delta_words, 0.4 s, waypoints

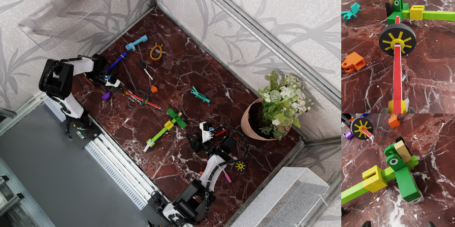R 103 1081 134, -62 47 63, 77 51 38, 49. L -237 1093 357, 84 35 -41, -44 1 -90, 17. Camera 1166, 0 98 21, 100 0 0

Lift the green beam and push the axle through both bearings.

R down 16 away 10 tipaway 10 ccw 9 tipright 12 close 1 L tipaway 0 close 17
